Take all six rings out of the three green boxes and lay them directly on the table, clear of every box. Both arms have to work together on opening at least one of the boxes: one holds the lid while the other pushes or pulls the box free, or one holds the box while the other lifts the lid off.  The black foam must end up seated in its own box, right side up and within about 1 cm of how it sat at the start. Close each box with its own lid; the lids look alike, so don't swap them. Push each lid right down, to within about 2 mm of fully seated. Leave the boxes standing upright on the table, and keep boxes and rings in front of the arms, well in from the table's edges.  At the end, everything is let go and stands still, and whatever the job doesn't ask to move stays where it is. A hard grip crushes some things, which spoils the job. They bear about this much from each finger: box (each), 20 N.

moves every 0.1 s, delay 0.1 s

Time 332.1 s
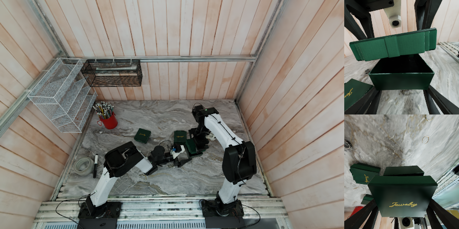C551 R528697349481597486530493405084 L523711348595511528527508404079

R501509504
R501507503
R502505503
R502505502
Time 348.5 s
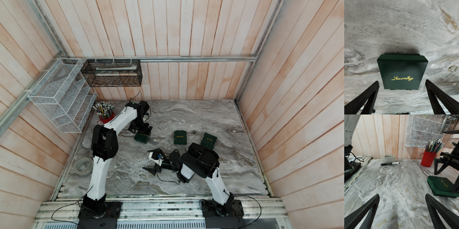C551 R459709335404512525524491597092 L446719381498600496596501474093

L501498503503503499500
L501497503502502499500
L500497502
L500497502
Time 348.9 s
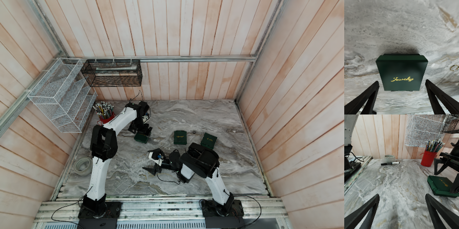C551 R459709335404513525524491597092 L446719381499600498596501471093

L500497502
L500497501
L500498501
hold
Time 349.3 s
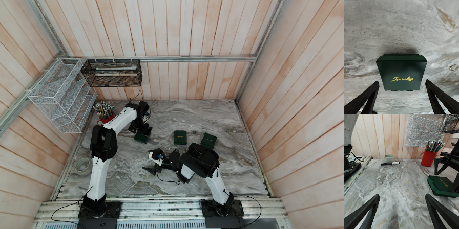C551 R459709335404513525524491597092 L446719381499600499595500470093

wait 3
L500502500
L500503501
L500507501
L499510500
L499513500
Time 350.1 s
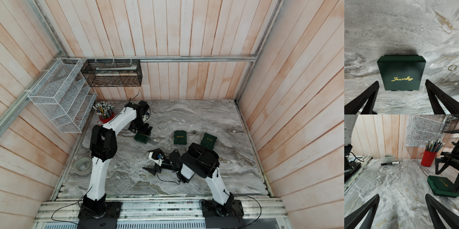C551 R459709335404513525524491597092 L447719382499600500595500470093

L499513499
L500513501
L500513500
L500511500
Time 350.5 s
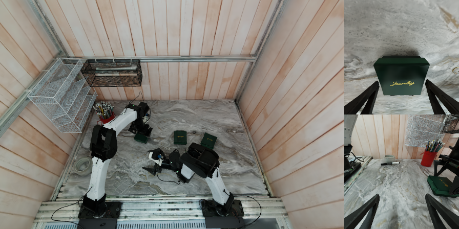C551 R459709335404513525524491597092 L447721382499600500595500470093

L500510500
L500509500
L499508499
L499508498
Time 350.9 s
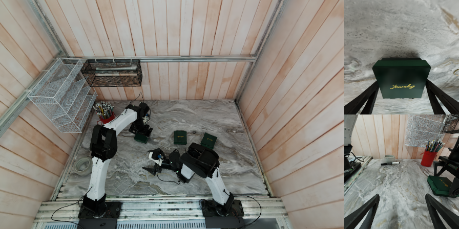C551 R459709335404513525524491597092 L447722382500600500595500470093

L499507498
L499506499
L499506499
L499506499
L500506499
L500506498
L499505499
L499505499
L500505499
L500505498
L500504499
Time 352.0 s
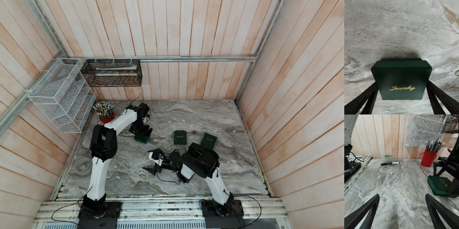C551 R459710335404513525524491597092 L447723382500600500595500470093

L500502499
hold
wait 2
L500500500500500500495
L500500500500500500495
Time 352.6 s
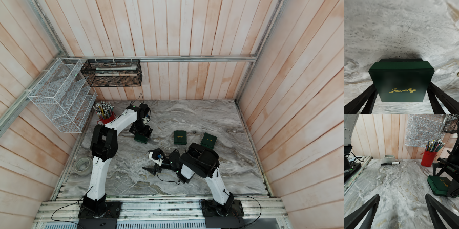C551 R459710335404513525524491597092 L447724382499600499595500470092

L500500500500500500494
L500500500500500500494
L500500500500500500494
hold
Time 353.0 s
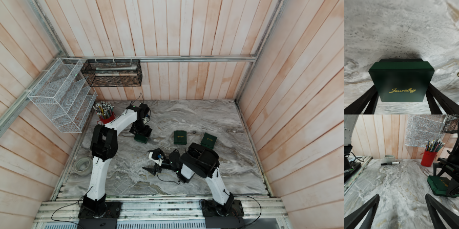C551 R459710335404513525524491597092 L447724382499600499595500470085

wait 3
L500499500
L500498501
L500493501
L501488502
L501477501500499500500
L500467500500498500500
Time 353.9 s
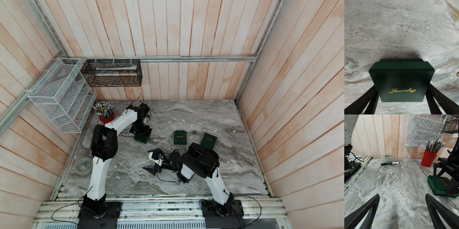C551 R459710335404513525524491597092 L447723382499600499595500470084

L496459490499488499500
L492455480498478499500
L487455465497462498500
L484451456498451497500
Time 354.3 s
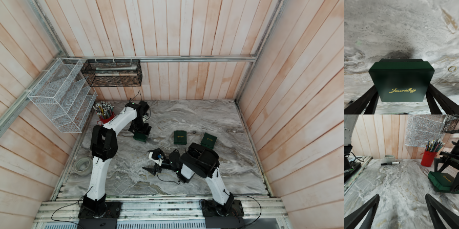C551 R459710335404513525524491597092 L446717379498600496598501480084

L482458450499442495500
L481469453500437494500
R499500500 L482480456501435494500
L485485462502434493500
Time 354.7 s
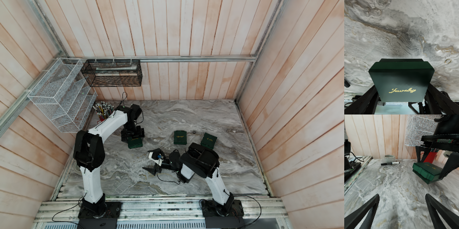C551 R459710335404513525524491597092 L439709361502600492595501531084

R493500502 L488486466505434493500
R487500504 L488486467506434493500
R481500505 L490486473507440493500
R478504504 L491487479507446493500
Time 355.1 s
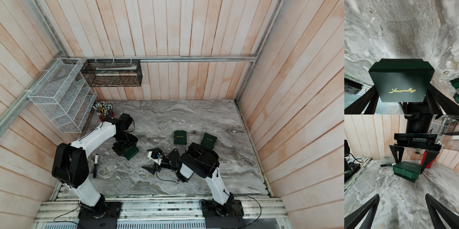C551 R457708336404511525524490597092 L434708345508600495561499580084

R484509502498500498500 L495489491506461495500
R490511502498501497500 L498491498505473496500
R496513502498502497500 L500493504504484497500
R498512501498502498500 L500496503503490498500
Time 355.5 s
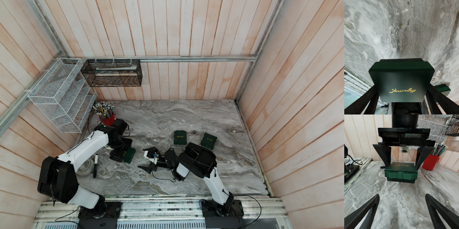C551 R453708337403511523522490597092 L432707340512599502529494596084

R498510501 L500494502503494498500
R498507501 L499493501503496498500
R497502501 L499493501503497498500
R497500501 L499492501503497498500
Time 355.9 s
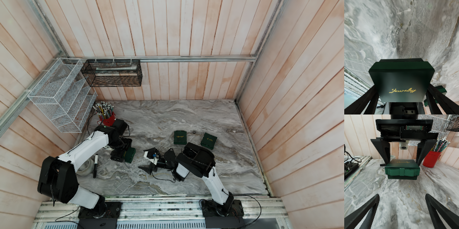C551 R453711337404513524523491597092 L432708340512599503524494597084

R497500501 L499492501503497498500
R497501501 L499492501503497498500
R498501500 L499493500502498499500
L500495500
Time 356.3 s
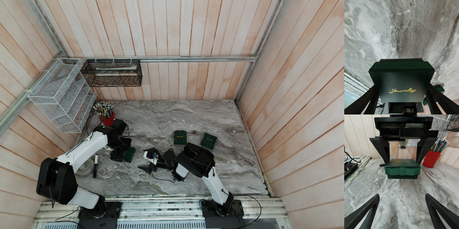C551 R452711337404513524523491597092 L432707341513599505523492597084

hold
hold
hold
hold
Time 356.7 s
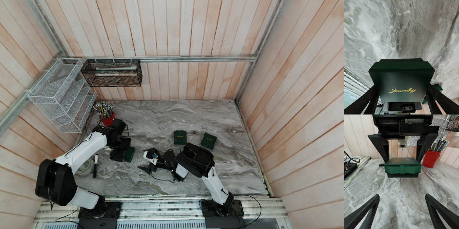C551 R452711337404513525524491597092 L432706341513599506522491597084

hold
hold
hold
hold
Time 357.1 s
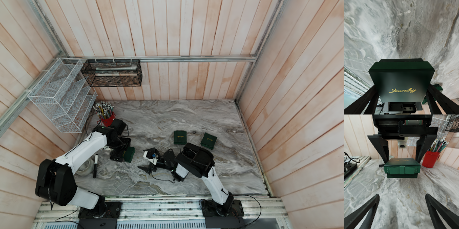C551 R452711337404512525524491597092 L432706340513599505522492597084

hold
hold
hold
R497500500
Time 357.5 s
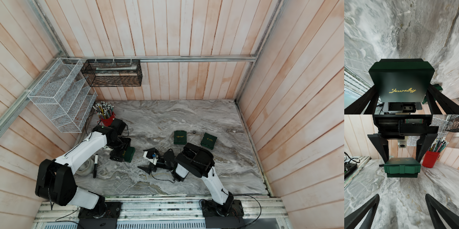C551 R452711337404512525524491597092 L432706340513599506522492597084

R494499501
R484497504
R475495507
R472498508
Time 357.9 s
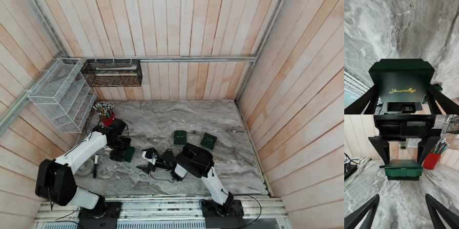C551 R449709337404510524523490597092 L432706341513599506522492597084

R474504507498501497500
R480510507498501496500
R484513507497502496500
R488511507498502496500
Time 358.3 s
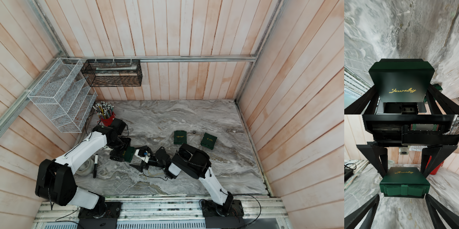C551 R440708339403509524523490597092 L432706341513599506522491597084

R490509505498501497500
R494506504498501497500
R496505503
R498505503
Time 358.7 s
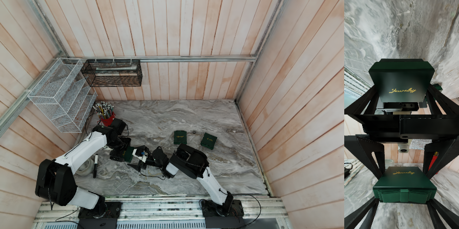C551 R438709340404510524523490597092 L432706341513599506522491597084

R498503502
R499503502
R499503502
R499502502500500499495
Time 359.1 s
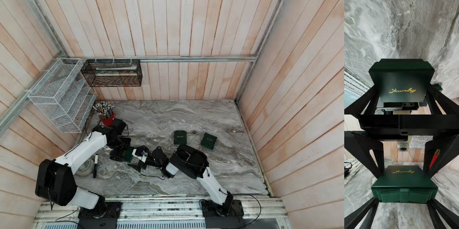C551 R437710340404512524523491597092 L432706341513599506522491597084

R499501502500500500495
R500501501500500500494
R501501501500500500494
R501501500500500500494
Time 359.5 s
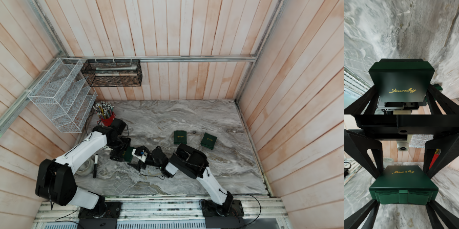C551 R437710340404512524523491597085 L432706341513599506522492597084

R501500500500500500494
R501501500500500500494
R501501500500500500495
hold
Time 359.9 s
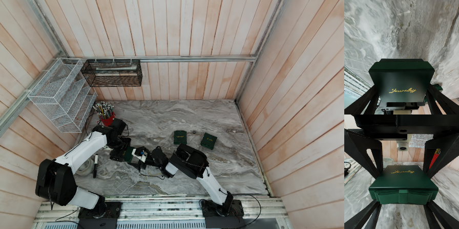C551 R437710340404512525524491597079 L432706340513599505522492597084

hold
hold
R501500500500500500507
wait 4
L500499501
L499494501
L499489501
L498481501
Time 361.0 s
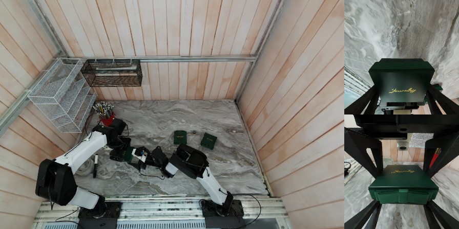C551 R437710340404512525524491597078 L432705341513599505522492597084

L497477500
L496477498
L495478496
R499500498 L496484498500503500500
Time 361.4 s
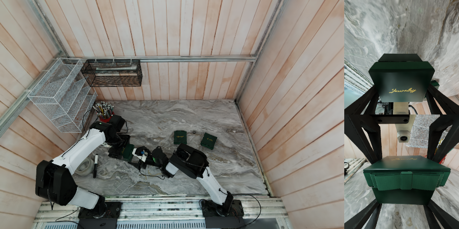C551 R437711341404512526525491596078 L432699342513599506522491597084

L497490499499507501500
L501494512498519502500
R499499499 L504499524497530504500
R499499499 L507503535497540506500
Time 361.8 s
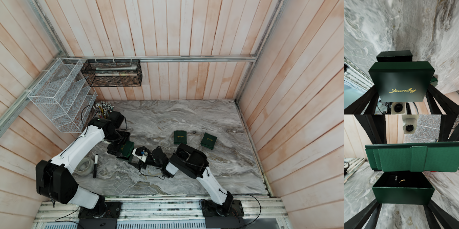C551 R438711341404513526525491597078 L433695345513599506532490594084

R499498499 L507505536497546507500
R499498500 L507503536498550508500
L506502535498552509500
L504503535499553510500
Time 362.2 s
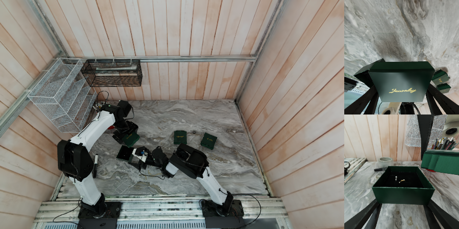C551 R437711341404513525524491597078 L437695362511599501567492573084

L505504534499553510500
L504514526499548509500
L502524520498541509500
L498542507497529508500
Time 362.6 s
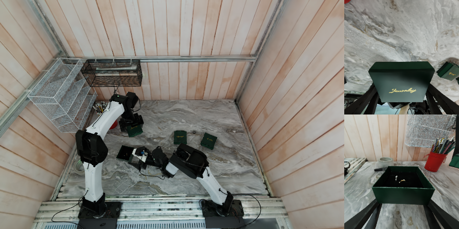C551 R437711341404513525524491597078 L440697376505600501594495535084

L498554503498519506500
L498560500499511504500
L499561504502507502500
L501553508504504501500
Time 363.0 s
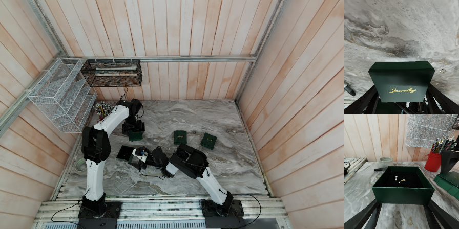C551 R437711341404513525524491597078 L439712375500600495598500517084

L502548509504503501500
L501537509504502501500
L500528506503502502500
L499519503502502502500
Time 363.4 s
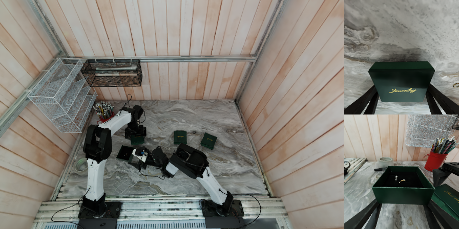C551 R437711341404513525524491597078 L439724377501600497599500516084

L499513500502502502500
L498512497
L497510496
L498507497500502502510
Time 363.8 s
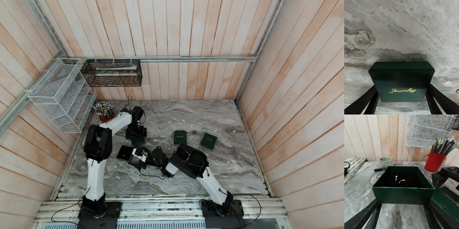C551 R437711341404513525524491597078 L440727378501600499599499515084

L498505498500501502510
L498505497500501502506
L498505497
L499503497
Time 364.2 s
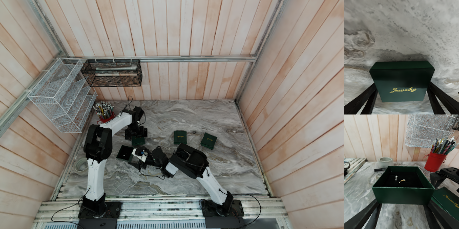C551 R437711341404513525524491597078 L439728377500600499599500515093

hold
hold
hold
hold
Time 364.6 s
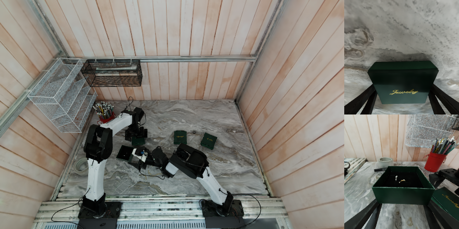C551 R437711341404513525524491597078 L439729377499600499599501514093

hold
L500498501
L501496502
L501485502
L501474502
L500452496500502499495
L498436489501503499495
L495416472503506497494
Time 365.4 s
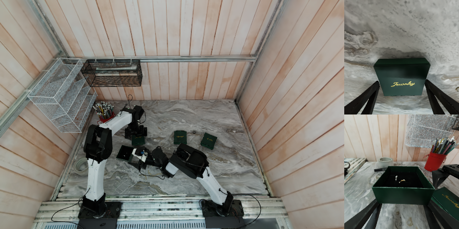C551 R437711341404513525524491597078 L439723377499600498599501513090

L493403460505508495494
L491399448506511493494
L490405440505513492494
L490426435502514493494
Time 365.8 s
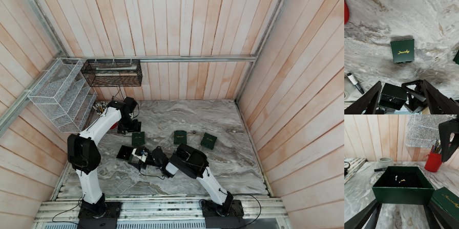C551 R437711341404513525524491597078 L437693369504600509600496506082

L491442435500514493494
L492470439497513493494
L494490446496512494494
L497519462494509495494
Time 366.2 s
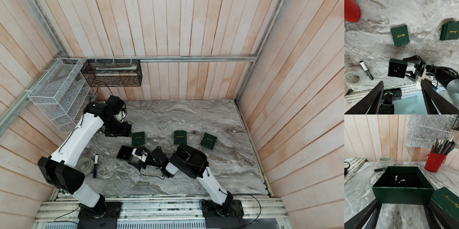C551 R437711341404513525524491597078 L433675351511599513599490492073

L500536478495506496494
L503548493497504497494
L506551503500502496494
L507538509504501495494
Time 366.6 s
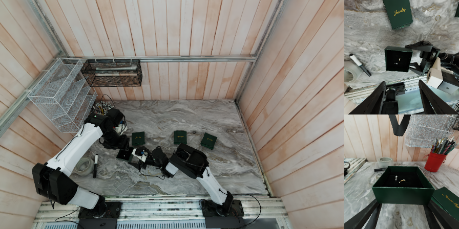C551 R437711341404513525524491597078 L431689340510599501599490487065

L507526512506500495494
L507510513507500494494
L506501510506500495494
L506496508505500495494
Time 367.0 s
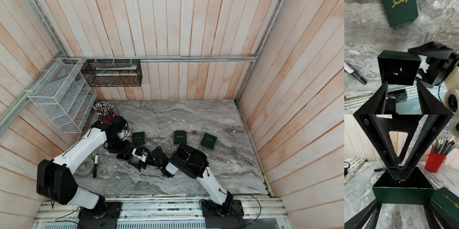C551 R437711341404513525524491597078 L432699340510599502598490486056

L505495505504499496494
L504495503503499496494
L503495502502499496494
L503496502501499497494
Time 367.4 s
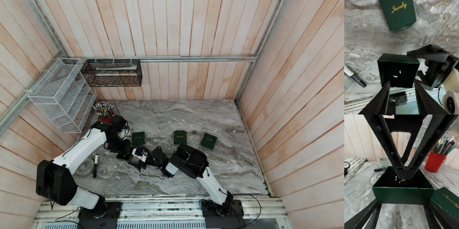C551 R437711341404513525524491597078 L432699342512599505598489485047

L502498501500499498494
L500499501500499499494
L500499501500499499494
L499499501500499500494
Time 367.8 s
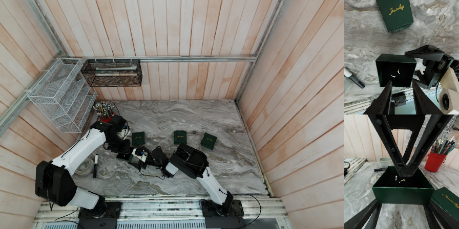C551 R437711341404513525524491597078 L433698342514599505598487485039

L500499501500500500494
L500499501500500500494
L500499501500500500494
L500499501500500500494
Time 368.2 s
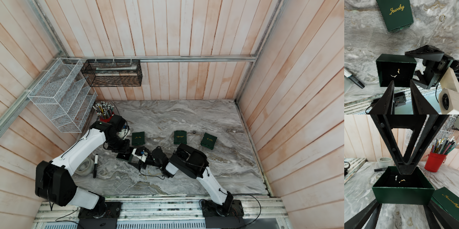C551 R437711341404513525524491597078 L433698342514599505598487485030

L500499501500500500494
L500499501500500500494
L500499501500500500494
L500499501500500500495
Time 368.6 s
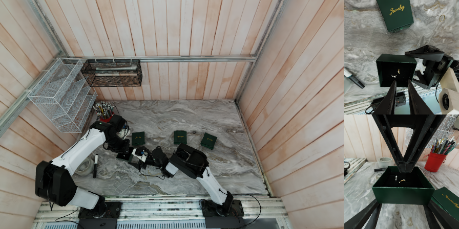C551 R437711341404513525524491597078 L433698342514599505598486486022

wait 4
L499501499
L498501499
L496503499
L494505499499501500500
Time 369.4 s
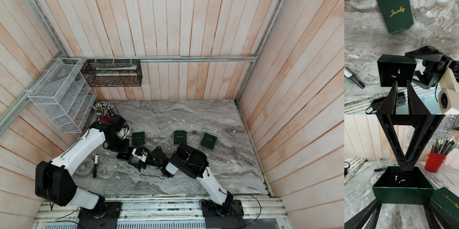C551 R437711341404513525524491597078 L433698342515599506598486486018

L495511499
L498518499
L501524499
L503526499
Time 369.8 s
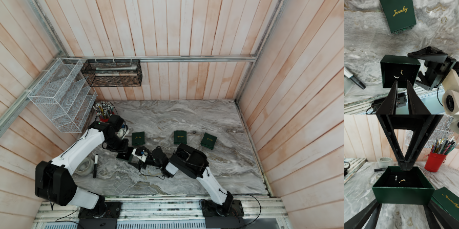C551 R437711341404513525524491597078 L431700342515599506598486487018

L503523501
L504519501
L503514501
L503511500
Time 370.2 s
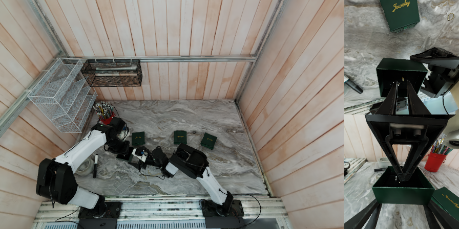C551 R437711341404513525524491597078 L432704343515599505598486487018

L502510498
L502509497
L502509496499502500495
L502509496499502500495
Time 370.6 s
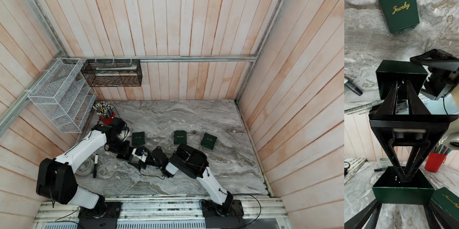C551 R437711341404513525524491597078 L432705343515599506598486486017

L501507497499502500493
L501504499500501500494
L501502500500501500495
L499501500500501501495
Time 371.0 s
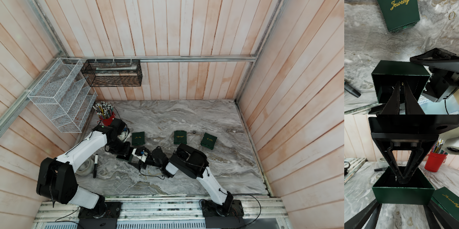C551 R437711341404513525524491597078 L432707342516599505598485486007

L499501500500501501495
L498501500
hold
hold
